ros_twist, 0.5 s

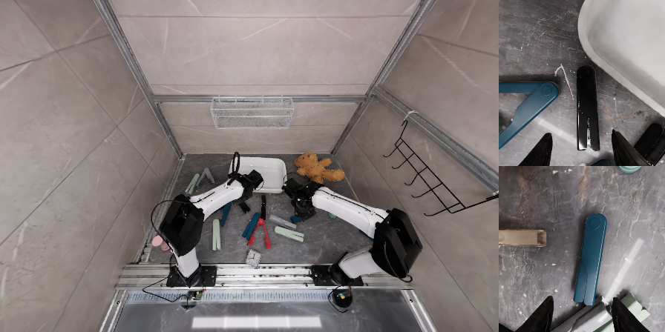R 252 -201 98, 17 -28 -94, -91 -42 -4, 55. L 329 116 105, 35 20 -92, 54 -84 2, 54. Camera -47 65 801, 64 0 -76, -1 -100 0

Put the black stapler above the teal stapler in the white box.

right_twist: {linear: {x: -0.006, y: 0.002, z: 0.000}, angular: {x: 0.00, y: 0.02, z: -0.12}}
right_gripper: {position: 0.055}
left_twist: {linear: {x: -0.003, y: -0.027, z: 0.000}, angular: {x: -0.07, y: 0.05, z: 0.03}}
left_gripper: {position: 0.054}
